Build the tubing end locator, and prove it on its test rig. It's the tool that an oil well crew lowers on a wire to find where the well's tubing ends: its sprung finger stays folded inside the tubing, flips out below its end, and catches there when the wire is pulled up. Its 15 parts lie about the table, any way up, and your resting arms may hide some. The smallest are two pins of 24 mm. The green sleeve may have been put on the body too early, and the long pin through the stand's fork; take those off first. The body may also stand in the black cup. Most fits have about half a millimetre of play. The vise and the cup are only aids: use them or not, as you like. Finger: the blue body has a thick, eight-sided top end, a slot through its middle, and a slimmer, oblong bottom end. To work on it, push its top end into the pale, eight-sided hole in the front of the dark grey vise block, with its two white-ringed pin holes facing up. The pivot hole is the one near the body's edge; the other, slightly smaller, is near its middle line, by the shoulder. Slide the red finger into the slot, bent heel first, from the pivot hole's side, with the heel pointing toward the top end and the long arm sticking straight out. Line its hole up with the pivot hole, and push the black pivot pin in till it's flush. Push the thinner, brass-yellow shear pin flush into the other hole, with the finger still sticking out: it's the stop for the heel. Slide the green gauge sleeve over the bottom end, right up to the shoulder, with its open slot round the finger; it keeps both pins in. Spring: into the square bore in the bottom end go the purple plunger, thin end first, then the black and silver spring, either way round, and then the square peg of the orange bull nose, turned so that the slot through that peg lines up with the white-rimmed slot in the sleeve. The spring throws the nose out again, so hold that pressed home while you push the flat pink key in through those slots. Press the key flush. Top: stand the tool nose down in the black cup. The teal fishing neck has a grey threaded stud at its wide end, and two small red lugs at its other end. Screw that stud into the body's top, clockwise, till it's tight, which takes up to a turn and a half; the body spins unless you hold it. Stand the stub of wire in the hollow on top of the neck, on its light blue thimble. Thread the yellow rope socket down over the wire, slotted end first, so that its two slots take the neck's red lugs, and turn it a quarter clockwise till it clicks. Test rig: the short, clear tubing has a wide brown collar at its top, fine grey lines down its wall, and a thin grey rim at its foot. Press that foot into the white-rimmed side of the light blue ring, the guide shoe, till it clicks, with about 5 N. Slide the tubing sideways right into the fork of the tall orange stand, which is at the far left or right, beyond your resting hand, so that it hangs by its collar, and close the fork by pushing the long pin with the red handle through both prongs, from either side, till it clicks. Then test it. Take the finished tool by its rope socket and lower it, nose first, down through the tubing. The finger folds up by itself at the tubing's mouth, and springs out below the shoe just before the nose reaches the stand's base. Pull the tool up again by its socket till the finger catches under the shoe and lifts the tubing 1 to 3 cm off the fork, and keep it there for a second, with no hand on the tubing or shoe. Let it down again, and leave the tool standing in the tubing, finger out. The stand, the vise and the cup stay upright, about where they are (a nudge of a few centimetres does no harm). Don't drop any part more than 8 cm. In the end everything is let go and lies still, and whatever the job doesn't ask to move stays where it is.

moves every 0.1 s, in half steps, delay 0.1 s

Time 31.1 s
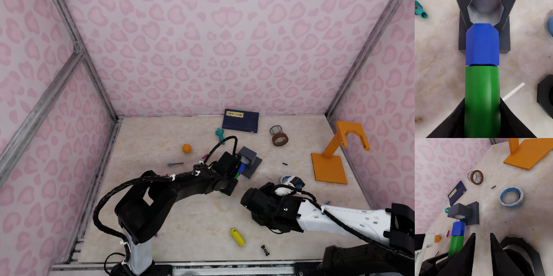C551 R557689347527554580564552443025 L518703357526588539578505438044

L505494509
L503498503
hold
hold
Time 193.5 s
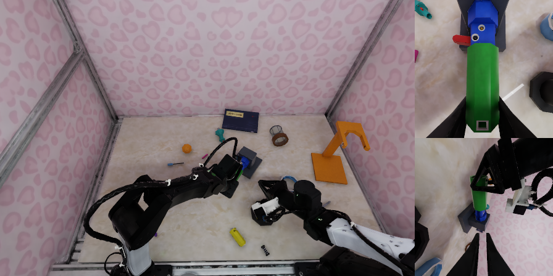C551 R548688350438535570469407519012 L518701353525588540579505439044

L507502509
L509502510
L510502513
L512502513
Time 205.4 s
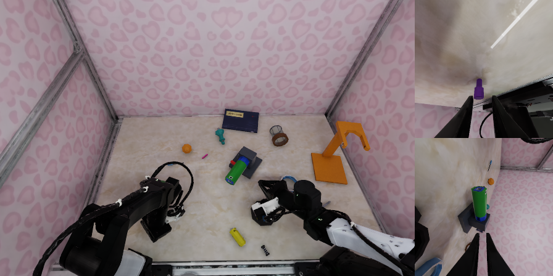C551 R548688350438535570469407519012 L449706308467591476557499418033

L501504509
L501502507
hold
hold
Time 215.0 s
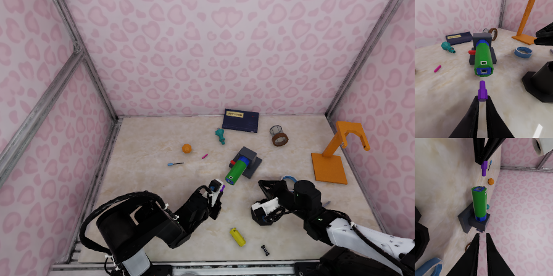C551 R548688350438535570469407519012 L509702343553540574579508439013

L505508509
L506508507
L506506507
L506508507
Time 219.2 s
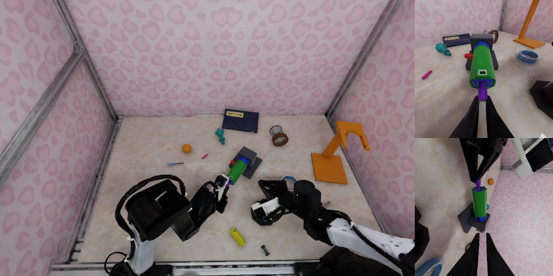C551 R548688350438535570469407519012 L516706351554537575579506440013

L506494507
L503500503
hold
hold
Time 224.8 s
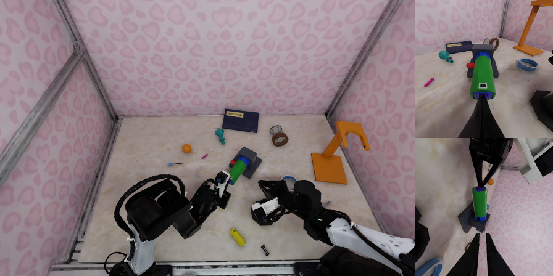C551 R548688350438535570469407519012 L517701353555531578581506441000

L507522503491500511500
L506524502491500511500
L506524502491500511500
L505524504491500511500
L505524504491500511500
L505524504491500511500
L506524502491500511500
L506524502491500511500
L506524502491500511500
L505524504491500511500
L505524504491500511500
L506524502491500511500
L506524502491500511500
L506524502491500511500
L505524504491500511500
R500502489488512502520 L493516486491500511500
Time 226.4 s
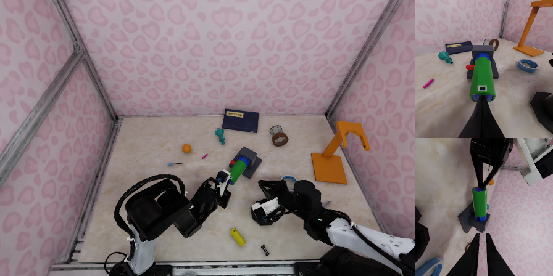C551 R548688350438535570469407519012 L518701354555531578581506441000

R499506480479526504520 L480508468491500511500
R502506473470538505511 L461490463491496511500
R513502479468548504500 L442480463489492511500
R523504486466554504500 L430480476488486513500
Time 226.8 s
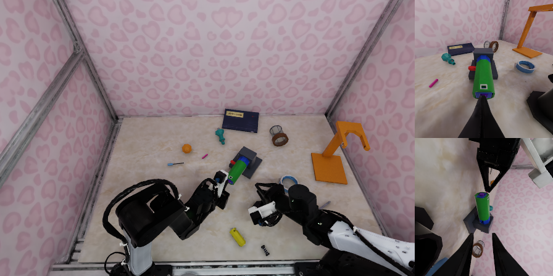C551 R545689345442540570471409529031 L515696352554530578581505442000

R529510486464554503500 L421488487486482514500
R532512491471546501500 L429514493482484517500
R532510491476542501500 L424524495481482520500
R526508489478540500500 L421526492479480520500
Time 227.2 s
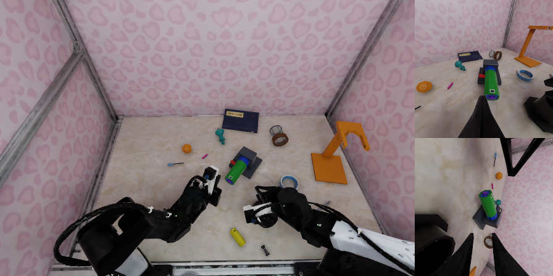C551 R546690342454550573480414547031 L507685350550525583585504447000

R521504485478540502500 L411514492479478520500
R518502492483532500500 L430520491480482518500
R523506492481532499500 L428524490480484518500
R522508487481534499500 L426532491476484521500
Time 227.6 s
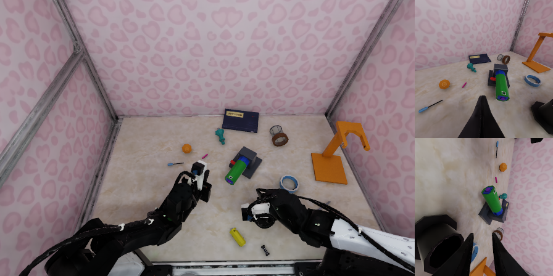C551 R546690339462556574488418556031 L498678351543524587589504455000

R518504483478534500500 L412520492477480519500
R516502487483528500500 L435524489478486517500
R522504489484530498500 L441524487476488516500
R521506485482532497500 L437518492476486516500
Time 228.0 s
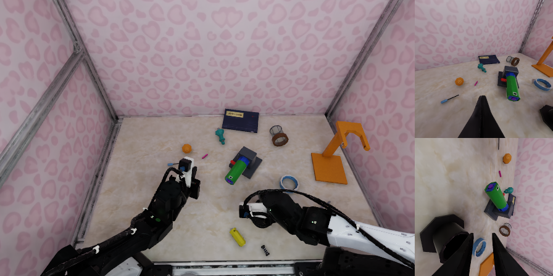C551 R547690336471563572497424565031 L486673351533526590593504464000

R518506482480534496500 L426496496480482513500
R519504486486528498500 L448494494483488510500
R523504481482534497500 L473514491483496510500
R525506476476540497500 L492538488480502511500
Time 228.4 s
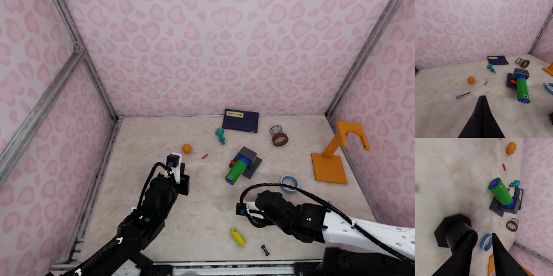C551 R547691334478569569506431572031 L477668352525528593596505473000

R519502469471546497500 L497540490480502511500
R524504467468550498500 L497534490484502508500
R531510461465550496500 L497530492485502509500
R533514457463550496500 L499528493486502507500
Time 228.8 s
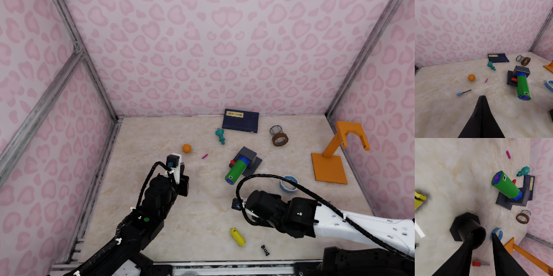C551 R546690330488577562521441578031 L476669351525531592596505473000

R530516452461550495500 L499524493488500508500
R529516449460548497500 L498516495491500507500
R527516449460548497500 L499510497494500504500
R527516449460548497500 L498506499
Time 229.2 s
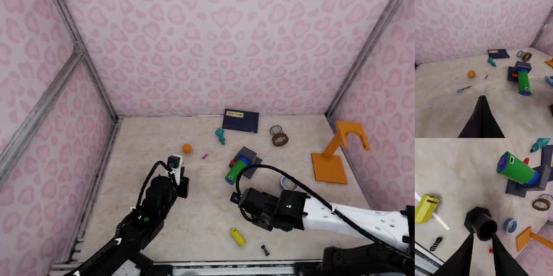C551 R546692325498586551538453580031 L476672350524535590596506472000

R527516449459548494500
R527518449459548494500
R527520449459548494500
R527520449459548494500
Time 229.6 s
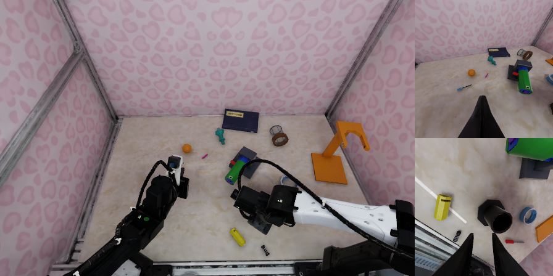C551 R546694318505594533558470576031 L476672350524537590596507472000

R526522448457548493500
R524522447457548495500
R522526446457548495500
R522528446457546495500
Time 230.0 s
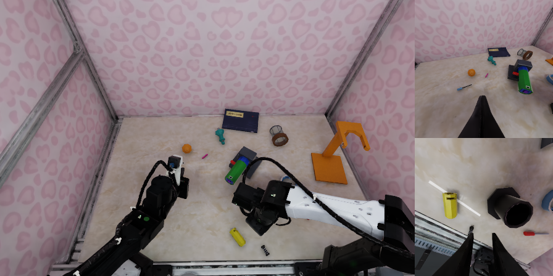C551 R545697313507598517573483567031 L476672350524537590596507472000

R522532446462542493500
R524536445464536492500
R526536448467528491500
R523528460474522489500
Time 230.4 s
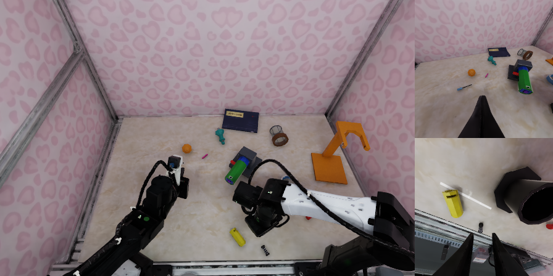C551 R545701307506600499586496551031 L476672350524537590596507472000

R520524467482514491500
R522522468487508490500
R525522469489504489500
R525520469489504489500
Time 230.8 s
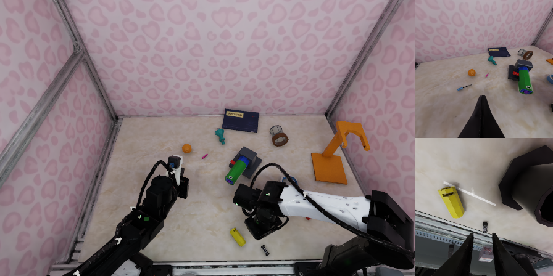C551 R545704304505600493589499545031 L476672350524537590596507472000

R523520470491502490500
R524520469491502490500
R524514473491500490500
R524508477491500490500
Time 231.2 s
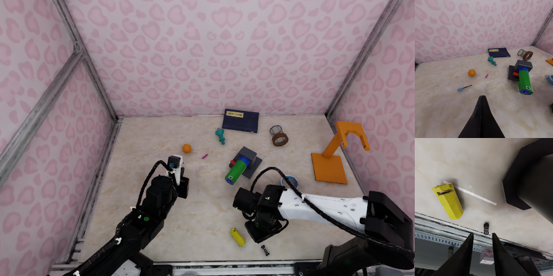C551 R545707302505600493590499544031 L476672350524537590596507472000

R525504482491500490500
R527504481492500488500
R527504481492500488500
R526504483492500488500
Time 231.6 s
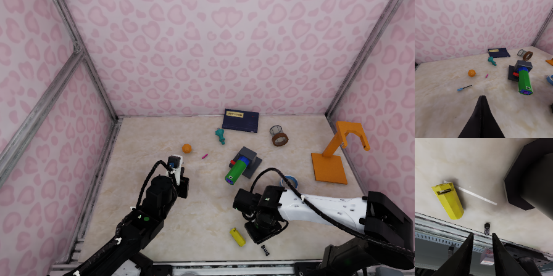C551 R545707302505600492590499544031 L476672350524537590596507472000

R521502485493500491500
R515500489496500494500
R509500493
R505500498
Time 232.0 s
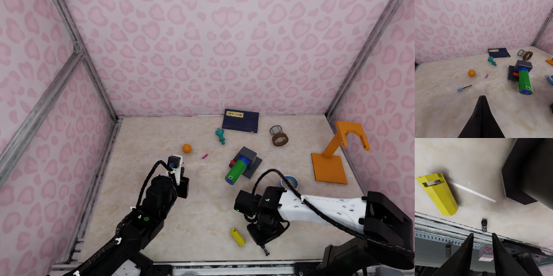C551 R548708300508599489590497544031 L476672350524537590596507472000

hold
hold
hold
R497496503508494507494 L472488506500490500500
R496492505514486514494 L445476512500482500500
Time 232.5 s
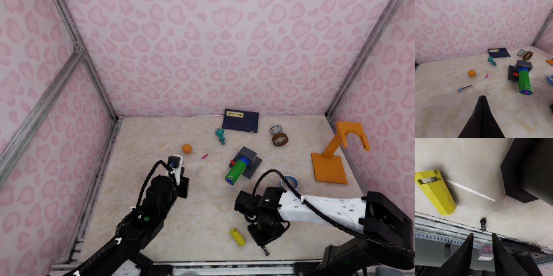C551 R548708299509599489590497544031 L476672350524537590596507472000

R493488508520482519500 L429466516499476502500
R485484516524478525500 L425458515497474501500
R481484520528476527500 L424464512496474500500
R483486521529476525500 L425476510493474501500
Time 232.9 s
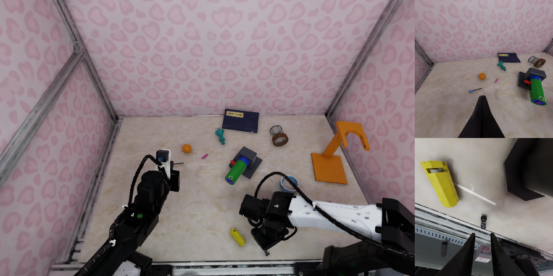C551 R549707298503600494587501550026 L465666354511534593599506485000

R482484523529474525500 L423480510493474501500
R479482524530474527500 L423478510493474501500
R477484525530474527500 L425474509494474500500
R475480524533472531500 L455486505494484500500
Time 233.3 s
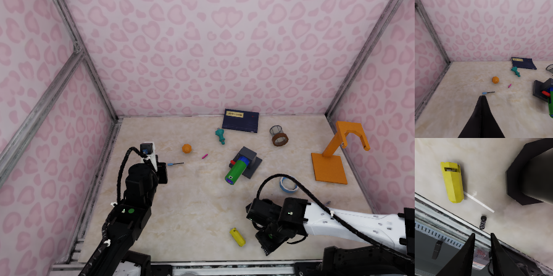C551 R549705298493600504580504559026 L453660356496534594600507502000

R474476526536468534500 L481500499493494501500
R472472527539466537500 L495512496491500501500
R469470528543464539500 L500510496494500500500
R466468530543464539500 L500508496
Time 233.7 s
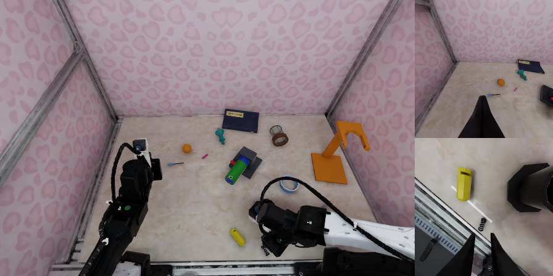C551 R550704299478597514571506570026 L449659357492535593600507506000

R465466529544464540500 L502506496
R462462530544464541500 L501504498
R462458530545464542500
R457472532541468538500
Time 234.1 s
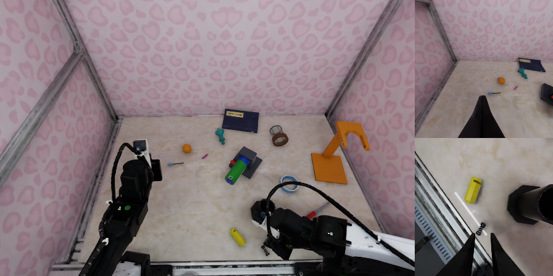C551 R549702300461589523557504582026 L449660356491537593600507506000

R452486532538472535500
R449500531527480528500
R447500528521488524500
R447492528516492524500
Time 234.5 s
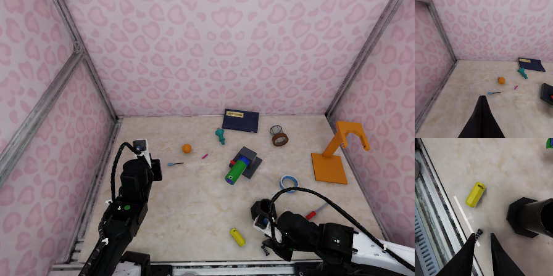C551 R548705301450582527546499589026 L449659356491537593600507506000

R449488529515496521500
R455480525515496521500
R458478524513498520500
R461480523513498520500
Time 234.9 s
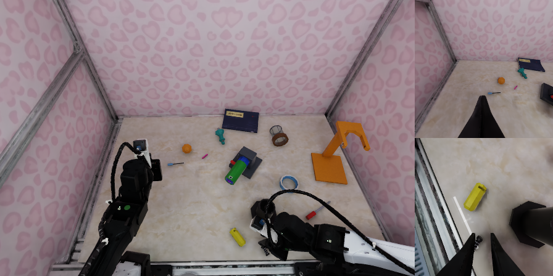C551 R545709303449582527545498589026 L449659356492537593600507506000

R462486524512500518500
R462488524512500518500
R462486524510500517500
R467482523510500517500
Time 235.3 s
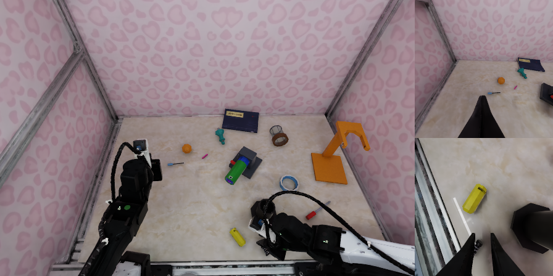C551 R544711303448581528545498589026 L449659356492537593600507506000

R467476523512500518500
R468470521512498518500
R468472520510498517500
R471472518511500515500
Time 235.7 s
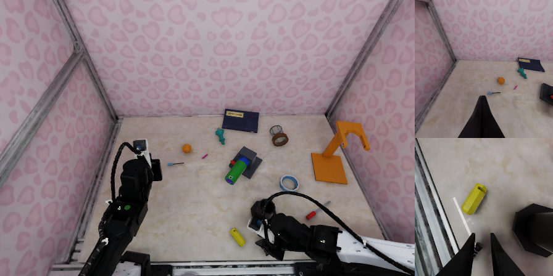C551 R544712303448581528545498589026 L449659356492537593600507506000

R471472518511500515500
R474474517509500515500
R481478516508500512500
R485484511505500509500
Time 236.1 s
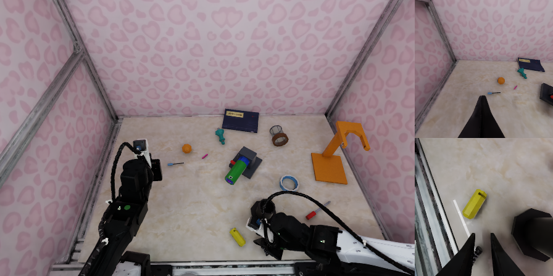C551 R542711304445579529544498590026 L449659356492537593600507506000

R491490507504500506500
R494494504
R497496501
hold
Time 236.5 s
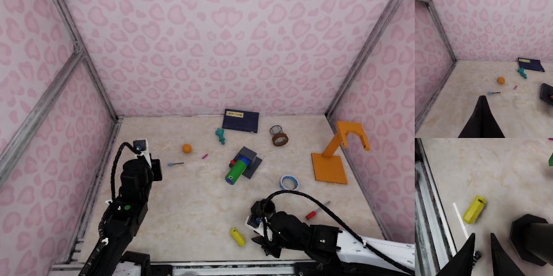C551 R540709306442575531544497590026 L449659356492537593600507506000

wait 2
R504500500491510490506
R504500500482518480506
R508500501473528472500
R512502498470532468500
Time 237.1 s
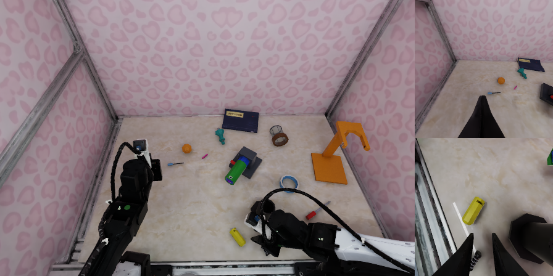C551 R539708306446578530548499588031 L449659356492537593600507506000

R523510492467536465500
R526508489467536465500
R529508488466536462500
R531510487465536460500
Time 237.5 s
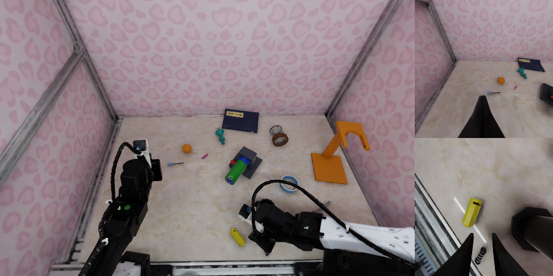C551 R538707307461589524560504580031 L449659356492537593600507506000

R534510486465536460500
R536508485465538460500
R539506483465538460500
R539506479463538459500
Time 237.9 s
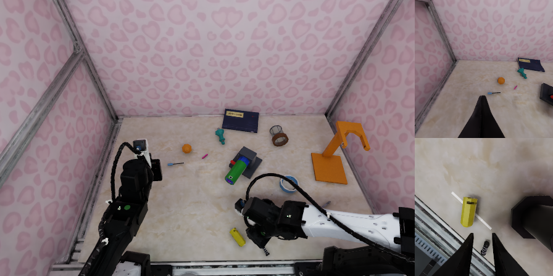C551 R538707307479596516572504569031 L449659356492537593600507506000

R539504477461536458500
R539504473459536457500
R545502469461534458500
R550502462460534460500
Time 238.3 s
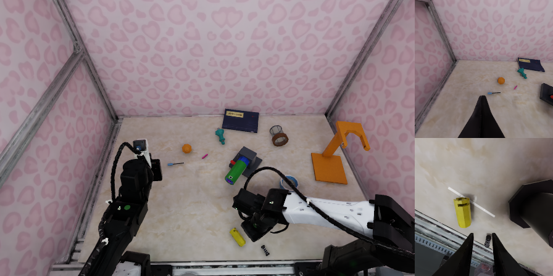C551 R539707307494600504583502555031 L449659356492537593600507506000

R554502457470524468500
R552500456476516475500
R548500457484508481500
R547502459485506483500
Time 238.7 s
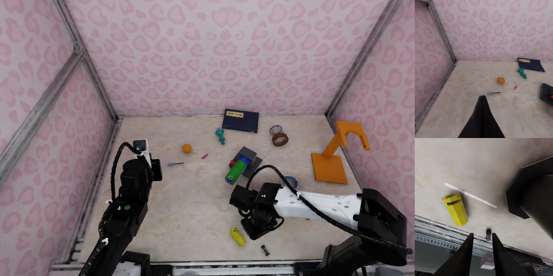C551 R541707305503600495589500546031 L449659356492537593600507506000

R549502459487504484500
R547500459488504487500
R540498465490502487500
R537498468490502487500
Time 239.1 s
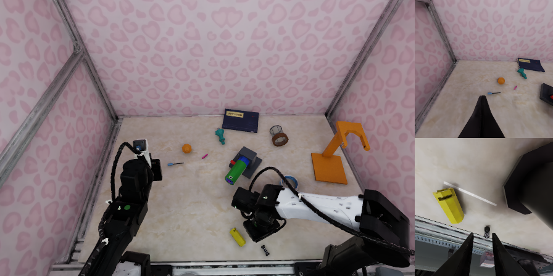C551 R544708303504600493589500545031 L449659356492537593600507506000

R531498472490502487500
R533498472490502487500
R533498472490502487500
R533498472490502487500
R529498475492502488500
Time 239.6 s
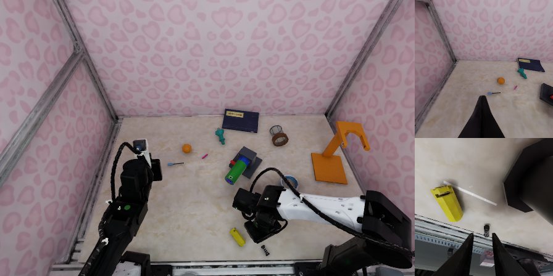C551 R545708302505600492590499544031 L449659356492537593600507506000

R523496481493502491500
R515498489496500494500
R509500495
hold
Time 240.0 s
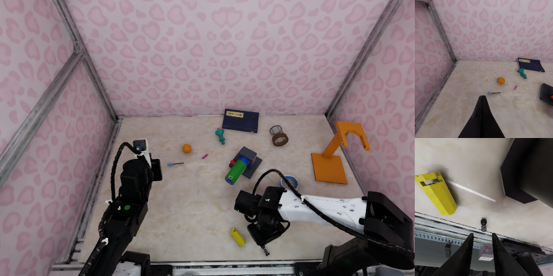C551 R548708300509599489590497544031 L449659356492537593600507506000

hold
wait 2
R500520500
R502534496
R499544497
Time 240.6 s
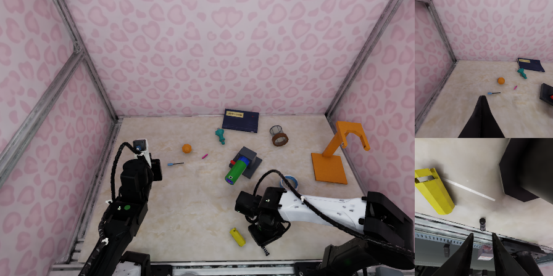C551 R549708299510599488590496544031 L449659356492537593600507506000

R490534503501498503500
R486532507
R487532506
R490532504
